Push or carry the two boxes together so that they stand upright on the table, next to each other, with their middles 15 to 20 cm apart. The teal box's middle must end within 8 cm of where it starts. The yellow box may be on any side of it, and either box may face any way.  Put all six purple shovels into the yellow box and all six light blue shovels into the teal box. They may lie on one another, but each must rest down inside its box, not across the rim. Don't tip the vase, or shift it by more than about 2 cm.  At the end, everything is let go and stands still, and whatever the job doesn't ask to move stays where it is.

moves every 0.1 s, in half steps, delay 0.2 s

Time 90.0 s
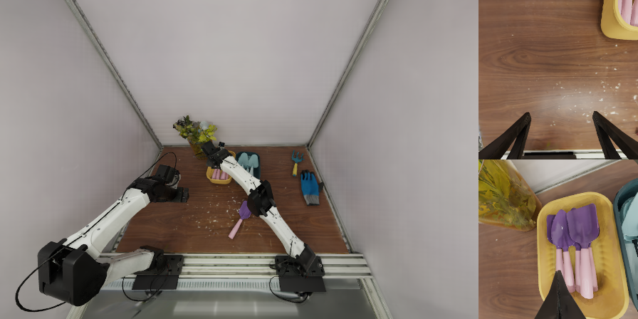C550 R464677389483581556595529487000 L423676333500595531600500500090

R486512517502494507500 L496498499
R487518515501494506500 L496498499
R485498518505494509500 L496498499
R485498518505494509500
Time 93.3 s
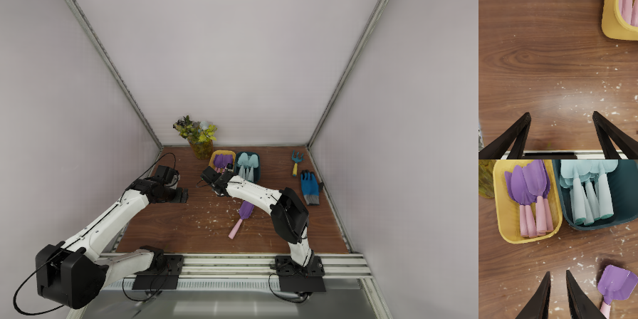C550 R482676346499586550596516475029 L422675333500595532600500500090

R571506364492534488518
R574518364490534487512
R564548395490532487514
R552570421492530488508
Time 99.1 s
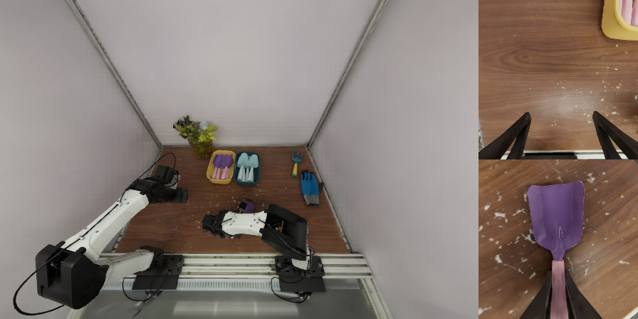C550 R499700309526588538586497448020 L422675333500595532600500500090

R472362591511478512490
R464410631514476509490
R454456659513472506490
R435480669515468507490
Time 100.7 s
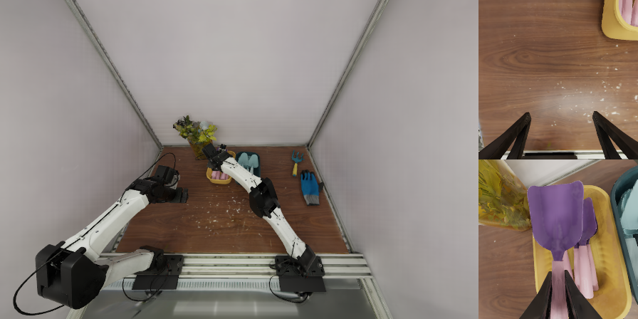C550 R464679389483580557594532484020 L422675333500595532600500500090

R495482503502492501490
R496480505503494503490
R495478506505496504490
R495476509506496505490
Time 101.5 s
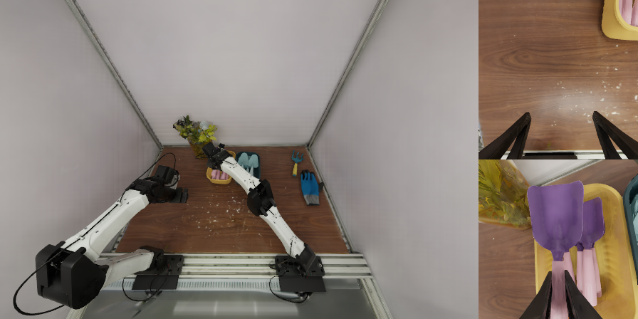C550 R463681390482582554595530487020 L422675333500595532600500500090

R491466514508496506490
R491466514508498506490
R491468514508498506490
R495476509506498505490
R496480507507498504490
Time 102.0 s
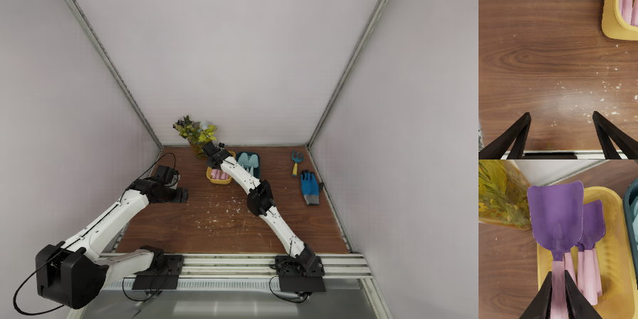C550 R463679390481581555594531488020 L422675333500595532600500500090

R495482509507498504490
R493462512509498508490
R487432518515498513490
R486432520515498513490
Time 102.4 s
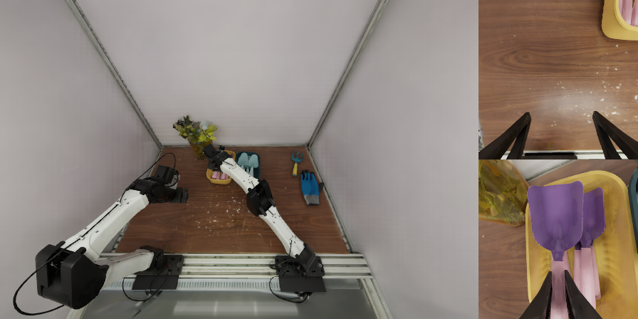C550 R464685389484584552595527486020 L422675333500595532600500500090

R487434518515498513490
R487434518515498513490
R489438517514498511490
R489438517514498511490
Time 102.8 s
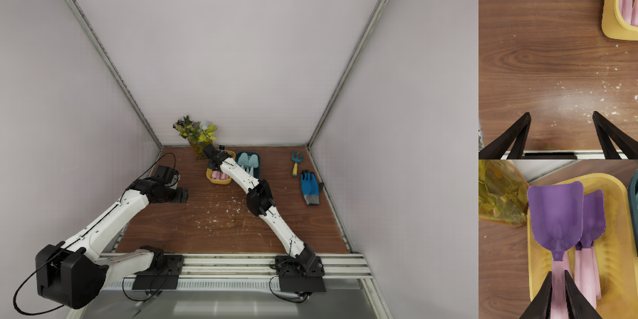C550 R464684389483584552595528487020 L422675333500595532600500500090

R489438517514498511490
R489438517514498511490
R489452522514496511490
R487466528514496511490
R487488528514496511490
R490508525512496510490
R492512519511498509490
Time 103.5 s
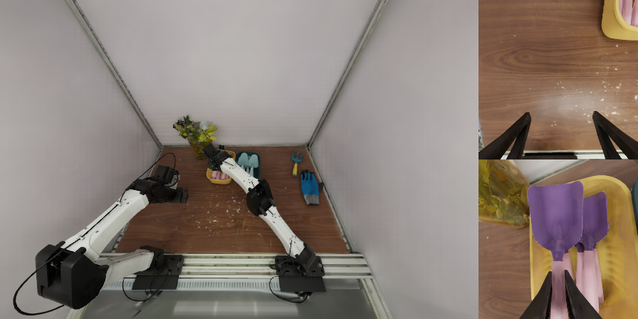C550 R463685390482583553595529488020 L422675333500595532600500500090

R486492520514498511490
R482462524518498515490
R485462518515498513490
R487462515512498510490
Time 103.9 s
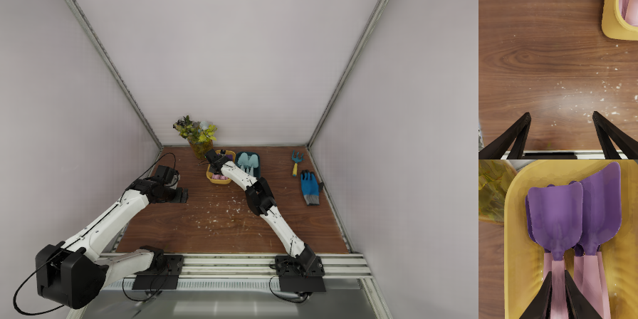C550 R464695390483583552595527487020 L422675333500595532600500500090

R490462515511498509490
R493462512509498508490
R494462511509498508490
R494462511509498508490
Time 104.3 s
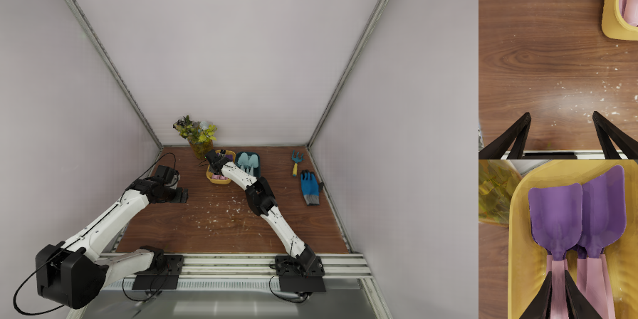C550 R463695391481582554595530488020 L422675333500595532600500500090

R495462509508498506490
R495462509509498505490
R496462507507498504490
R496462507507498504490
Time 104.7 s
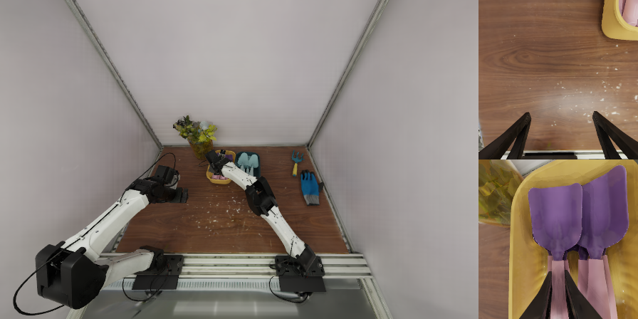C550 R463695392480581555594531488020 L422675333500595532600500500090

R496462507507498504490
R496462507507498504490
R496462507507498504490
R496462507506498505490
R496464507506498505490
R496468507506500505490
R498478506505500504490
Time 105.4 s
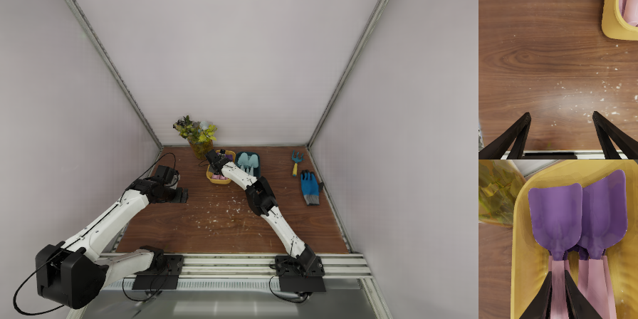C550 R463694392480581555595531489020 L422675333500595532600500500090

R498484506
R498486506
R498486506
R498486506
R498486506
R498486506
R498486506
R498486506
R498486506
R498486506505500504517
R498486506503500503517
R499490504503500503515
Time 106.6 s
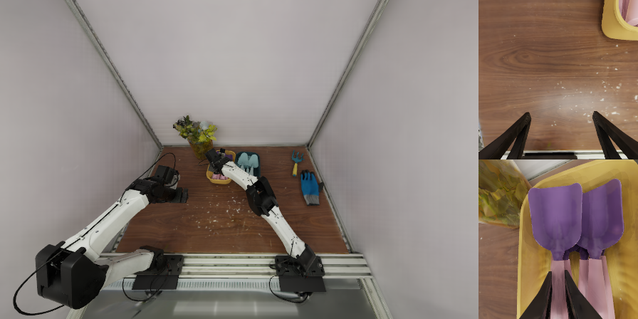C550 R463692392479580556594532490020 L422675333500595532600500500090

R500496503
R503470497
R506444489
R527406470497500497500
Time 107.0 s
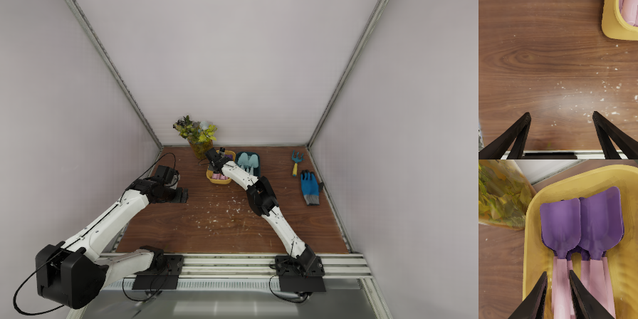C550 R462690393478579557594533491035 L422675333500595532600500500090

R544376456495498496500
R587400429492496491510
R622446412486494486510
R650508401481492479514
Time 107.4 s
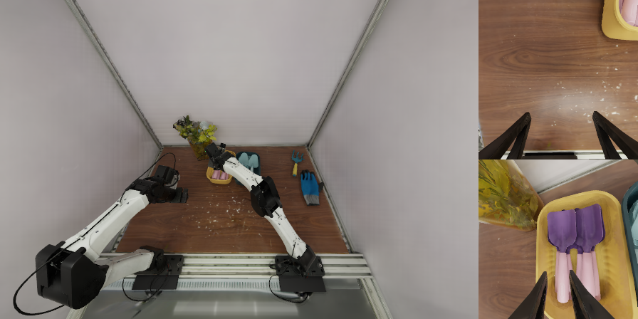C550 R466676389478578558594533491037 L422675333500595532600500500090

R644532411481492482509
R635540415483490483513
R628532414484488484509
R627520413486486486514
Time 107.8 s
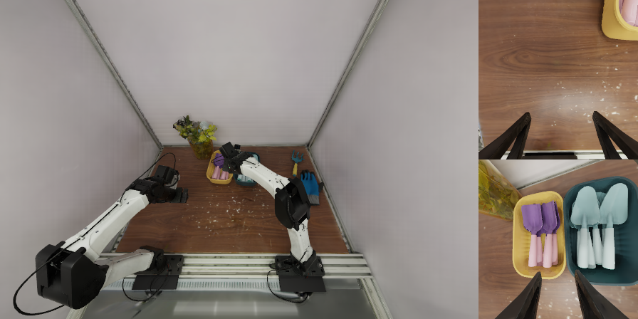C550 R491670373485585551597523490054 L422675333500595532600500500090

R628516411486486486509
R632520410484486484514
R633528405481486482509
R635534399478484479514
